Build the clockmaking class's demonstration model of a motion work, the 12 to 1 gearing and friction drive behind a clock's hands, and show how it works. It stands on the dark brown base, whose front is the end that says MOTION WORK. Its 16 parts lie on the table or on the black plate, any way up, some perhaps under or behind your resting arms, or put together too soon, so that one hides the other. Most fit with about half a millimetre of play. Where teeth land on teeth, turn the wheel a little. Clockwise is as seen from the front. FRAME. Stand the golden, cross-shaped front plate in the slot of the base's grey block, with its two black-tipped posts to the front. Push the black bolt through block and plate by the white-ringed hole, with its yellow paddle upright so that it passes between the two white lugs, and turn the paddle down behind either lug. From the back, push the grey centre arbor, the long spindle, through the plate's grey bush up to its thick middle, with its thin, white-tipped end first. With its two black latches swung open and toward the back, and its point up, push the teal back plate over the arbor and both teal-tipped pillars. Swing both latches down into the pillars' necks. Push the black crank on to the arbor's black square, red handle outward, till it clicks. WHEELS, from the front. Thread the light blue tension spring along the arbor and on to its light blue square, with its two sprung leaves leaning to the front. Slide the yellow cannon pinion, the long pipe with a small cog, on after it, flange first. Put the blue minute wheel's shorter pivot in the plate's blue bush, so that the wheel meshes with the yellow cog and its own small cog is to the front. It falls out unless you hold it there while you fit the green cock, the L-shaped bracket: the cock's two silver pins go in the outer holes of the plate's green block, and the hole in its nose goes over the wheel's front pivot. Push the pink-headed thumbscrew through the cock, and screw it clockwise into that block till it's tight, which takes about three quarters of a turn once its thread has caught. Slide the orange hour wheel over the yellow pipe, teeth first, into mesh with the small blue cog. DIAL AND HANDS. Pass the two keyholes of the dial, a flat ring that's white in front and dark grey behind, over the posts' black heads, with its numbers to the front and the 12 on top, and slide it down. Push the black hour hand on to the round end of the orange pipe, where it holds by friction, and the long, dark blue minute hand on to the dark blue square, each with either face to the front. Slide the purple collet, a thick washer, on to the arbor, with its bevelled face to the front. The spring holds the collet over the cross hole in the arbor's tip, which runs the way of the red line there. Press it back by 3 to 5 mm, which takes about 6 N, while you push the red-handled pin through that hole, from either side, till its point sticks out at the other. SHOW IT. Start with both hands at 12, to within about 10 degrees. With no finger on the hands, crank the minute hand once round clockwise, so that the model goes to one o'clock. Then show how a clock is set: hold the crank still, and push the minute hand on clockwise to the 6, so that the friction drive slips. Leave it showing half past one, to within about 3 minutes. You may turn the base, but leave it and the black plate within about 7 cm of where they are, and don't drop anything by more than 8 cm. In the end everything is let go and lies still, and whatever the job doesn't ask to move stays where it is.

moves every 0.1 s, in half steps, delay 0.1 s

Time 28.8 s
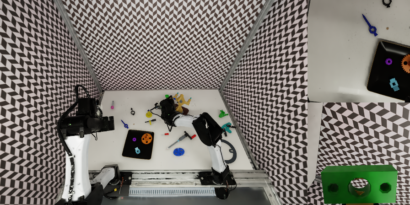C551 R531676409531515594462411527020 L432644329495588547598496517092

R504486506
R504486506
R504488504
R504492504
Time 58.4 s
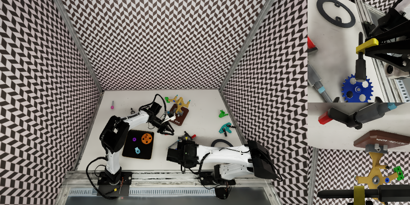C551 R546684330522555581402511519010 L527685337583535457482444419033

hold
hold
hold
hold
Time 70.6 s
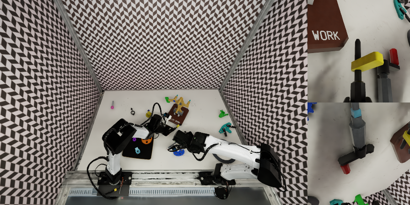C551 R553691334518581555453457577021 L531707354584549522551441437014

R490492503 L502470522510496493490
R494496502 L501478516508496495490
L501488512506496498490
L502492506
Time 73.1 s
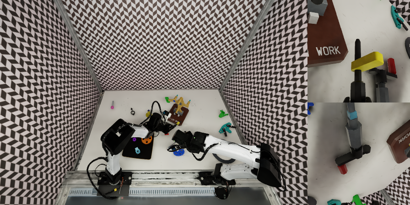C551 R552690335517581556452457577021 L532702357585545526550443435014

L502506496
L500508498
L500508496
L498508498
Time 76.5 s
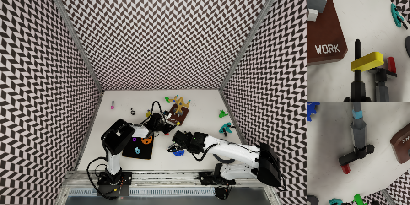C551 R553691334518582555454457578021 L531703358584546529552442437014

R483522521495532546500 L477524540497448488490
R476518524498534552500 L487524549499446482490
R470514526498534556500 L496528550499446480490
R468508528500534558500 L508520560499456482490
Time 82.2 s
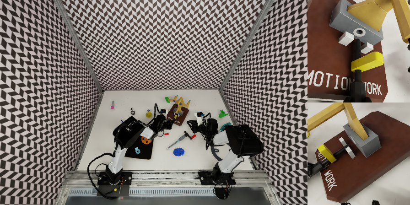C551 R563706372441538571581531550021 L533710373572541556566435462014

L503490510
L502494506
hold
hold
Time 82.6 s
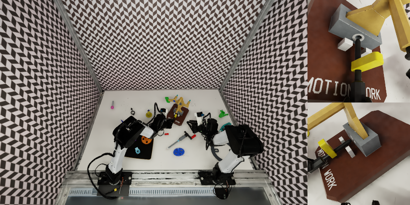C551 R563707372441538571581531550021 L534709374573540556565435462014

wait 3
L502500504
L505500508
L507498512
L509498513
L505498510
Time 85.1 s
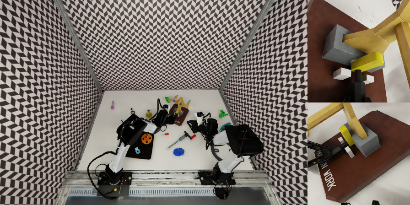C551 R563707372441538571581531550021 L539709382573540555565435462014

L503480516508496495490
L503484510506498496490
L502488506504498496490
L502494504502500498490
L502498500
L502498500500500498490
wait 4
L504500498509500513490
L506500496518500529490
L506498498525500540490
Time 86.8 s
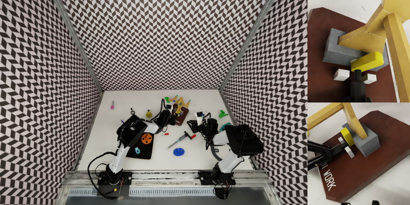C551 R563707372441538571581531550021 L539709382561548562579459454014

L500498500532498556490
L498498502532498556490
L498498502532498556490
L498498502532498556490
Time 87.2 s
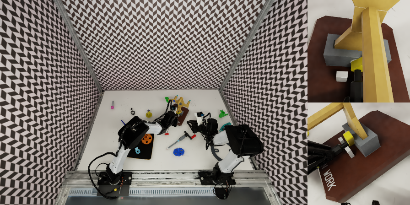C551 R563707372441538571581531550021 L538709383550552569585485450014

L500500500534498554490
L500500500534498554490
L500500500534498554490
L500498502532498554490
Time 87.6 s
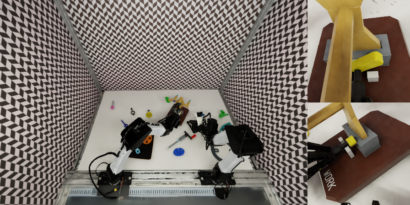C551 R563707372441538571581531550021 L538709383536552577585515450014

L498498502532498554490
L498498502532498552490
L498498502532498552490
L498498502532498552490
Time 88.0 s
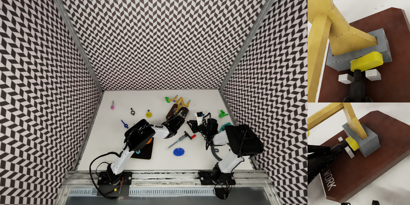C551 R563707372441538571581531550021 L538709383523547585578544455014

L498498500532498552490
L498498502523498536490
L498498502514500521490
L500498500507500510490
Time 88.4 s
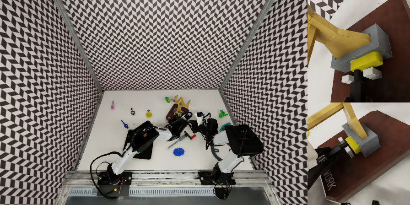C551 R563707372441538571581531550021 L538709383513539591565566462014

L504498496504500504490
L506498496
L504498498
hold
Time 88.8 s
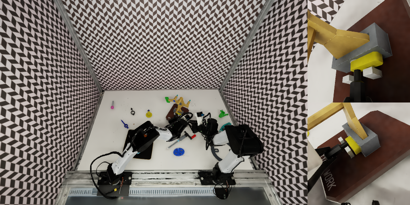C551 R563707372441538571581531550021 L537709383512539591563568463014

hold
hold
hold
L500498500500500500514
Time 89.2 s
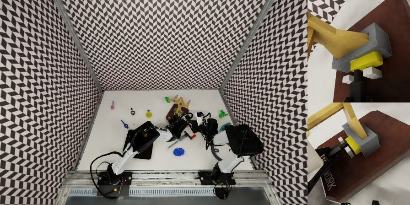C551 R563707372441538571581531550021 L537709383512538592563568463014

L500500500500500500505
hold
L498506498
L496510496
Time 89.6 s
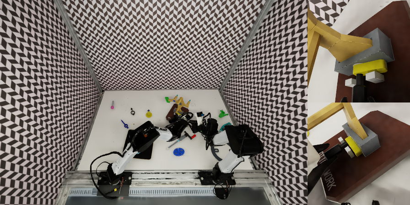C551 R563707372441538571581531550021 L538708384513537592564568464019

L496508496
L496508496
L496508498
L496508498
L496508496
L498508496
L498506498
L498504498
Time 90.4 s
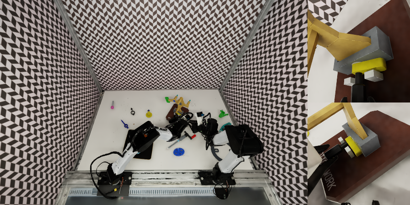C551 R563707372441538571581531550021 L538708383512538592563568463019

L498504498
hold
hold
R500500500500500500519 L503492486496498502500
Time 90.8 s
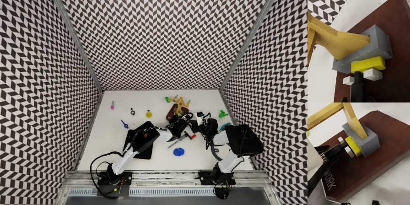C551 R563707372441538571581531550021 L538709383512538592563568463019

R500498500500500500519 L508484473494496506500
R500498500500500500511 L508480475496496504500
L510476467496502498500
L510472467495506490500
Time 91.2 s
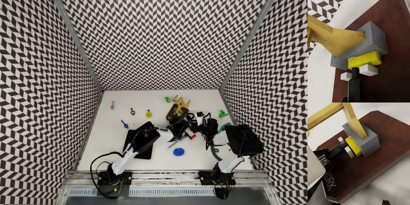C551 R563707372441538571581531550040 L538709382509540591562570463019

L511468461495510486500
L513468463495510484500
L514464469497510484500
L510460477499506482500
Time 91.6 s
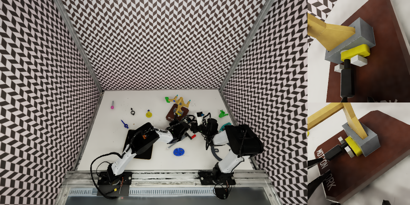C551 R563707372441538571581531550040 L539709377514543589562567459019

L509458481499506482500
L511454481501506480500
L511454485503504482500
L511454491503502484500
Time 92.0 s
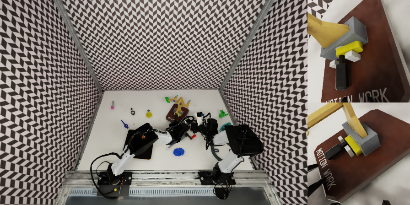C551 R563707372441539571581532549040 L539709374518545588562564455019

L512454497505502484500
L510454499505500486500
L508454499505500486500
L508452499505500486500
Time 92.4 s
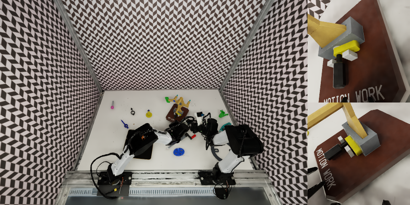C551 R563707372441539571581532550040 L539709373519545587563563454019

L508458499505500488500
L506472500505500492500
L504490500
L500504500
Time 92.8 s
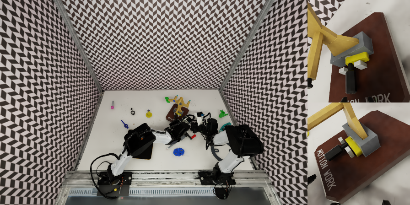C551 R563707372441538571581531550040 L541703373522541588567560455019

L498506500
L498506500
L498506500
L498506500
L498506500
L498506500
L498506500
L498506500
L498506500
R503500512488508501500 L490506473491508491507
R508500522476516502500 L484508443484516479507
R508500522476516500500 L488500443484516479500
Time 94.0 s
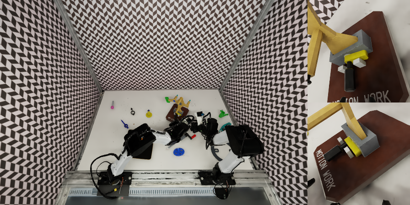C551 R563706373442539572582532548040 L539706371523543587566559454023

R511508513470520500500 L500474438486518467500
R508522499460522501500 L505462435485520457500
R506524496462520501500 L498470438483518461500
R506514494462522499500 L495478434481520461500
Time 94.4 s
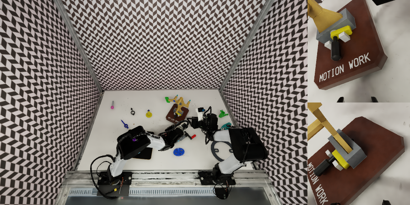C551 R565703377449546573586537536040 L534707360533548581566549444025

R509510491460524497500 L495480430479520461500
R509510489462524497500 L493484430479520463500
R511506483464524497500 L491482426477520464500
R512508475462524497500 L491482424475520462500
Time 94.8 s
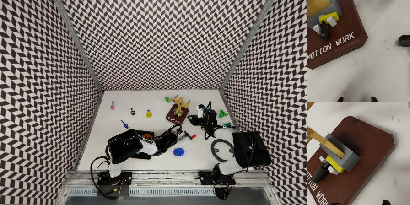C551 R567701378458557570589540520040 L529708348547551572567533433025

R512508471462524495500 L487484423476520466500
R510502469462524495500 L485486423476520466500
R510502465462524495500 L483490423474520466500
R509504461462524497500 L478492419474522468500
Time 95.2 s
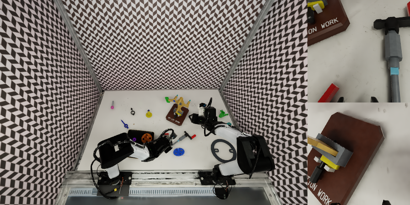C551 R568698376466567566591541506040 L524709337557552563564519426025

R509504451458528497500 L493502432474520470500
R506502445454532497500 L510508447476520472500
R500502440450534498500 L520504469482514477500
R497504436450536498500 L519498481489510483500
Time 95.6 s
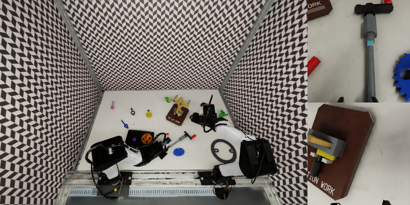C551 R568695371473577558591540488040 L520712328567552553560504420025

R493514432448538498500 L515494489493506488500
R491522430446538498500 L512492495495504490500
R487528433446540498500 L510498495496504494500
R484538437446540498500 L508500495496504496500
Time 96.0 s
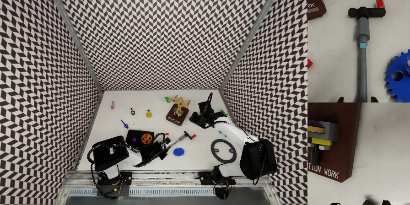C551 R565692364480588543586537464040 L522711326571550550558499419025

R482546437446542496500 L506502496
R480546437447542494500 L504500498
R480540439449544492500
R480536439451544489500
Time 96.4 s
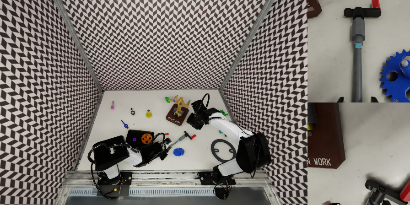C551 R559696357485595526577528443040 L522711325572550548557497418025

R484532437453544485500
R488530439457542481500
R496526446465534480500
R505530456473526482500
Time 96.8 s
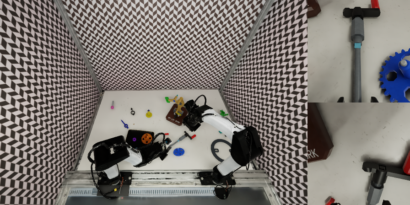C551 R554697353490599514567517428040 L522711325572550548557497418025

R511534463479518483500
R512536469481512485500
R510538471483508485500
R510540471483508485500
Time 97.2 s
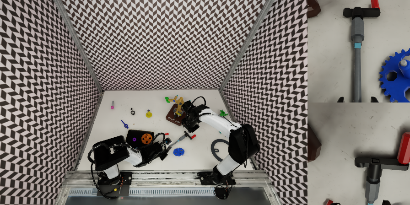C551 R554699350493599508560511421040 L522711325572550548557497418025

R510542469483506485500
R510542471485506485500
R512538471485502487500
R514532473487502487500
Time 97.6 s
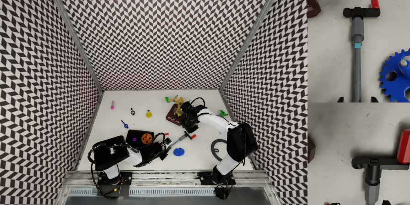C551 R553701350494600506558509419040 L522711325572550548557497418025

R514530475487500487500
R514528475487500487500
R514528475487500487500
R512524475489500489500
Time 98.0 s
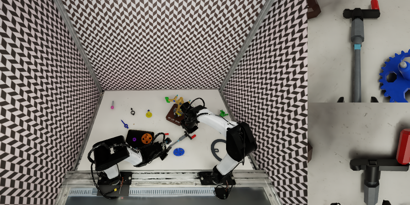C551 R553703349496600505558506418040 L522711325573550548557497418025

R511514481491500493500
R507506487496500496500
R504502496
R502500498
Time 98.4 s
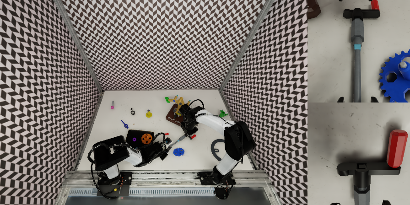C551 R554705347499600502558502418040 L523711325573550548556497418025

R502500498
hold
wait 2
R498510504 L508506505
R495522508502500502500 L517510511
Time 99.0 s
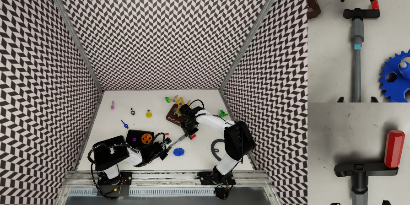C551 R555705346500600501558501418040 L523711326572550548557497418025

R495532508 L523514516
R493536511 L523510518
R493532511506500504500 L523506520502500494500
R491528513506500504500 L522500521504500494500
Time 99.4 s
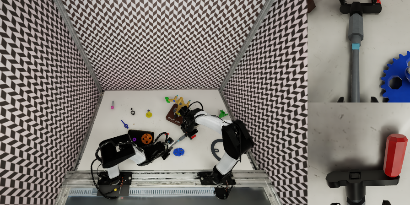C551 R555710345501600499558499418040 L526715327571552547557497418025

R491522515506500504500 L519498519504500494500
R491520513 L517494517504500494500
R493518511 L515494517504500494500
R494518506502500502500 L513498517504500496500
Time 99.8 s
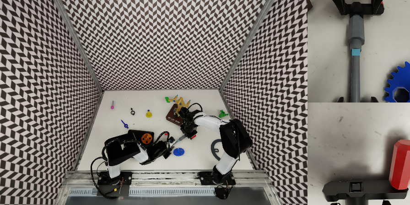C551 R555714346500600500558500418040 L529717329571552547557496418025

R494518506 L513498515504500496500
R494514506 L511496511504500496500
R494508506 L505496508
R493504509 L500496506
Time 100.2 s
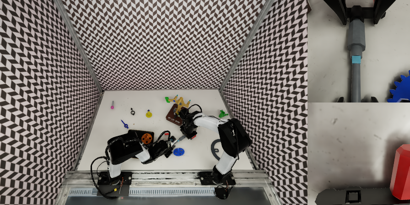C551 R555716345501600500558499418040 L530717330572551547557496418025

R493502509 L498496506
R492502507 L498496506
R494502506 L498496504
R494502506 L500498502
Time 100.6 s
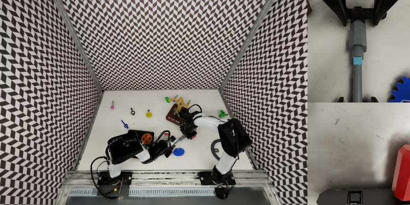C551 R555716346500600501558500418040 L530717331572551548557496418025

R496502504
hold
hold
hold
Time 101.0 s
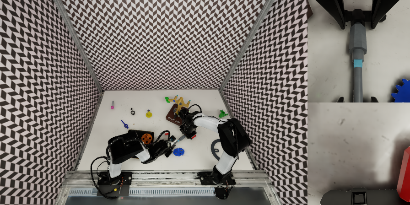C551 R555716346500600501558501418040 L531717331573550548557496418025

hold
R500500498500500500460 L496502498500500500474
R500500498500500500460 L498502498500500500474
R500500498498500500480 L498502498500500502491
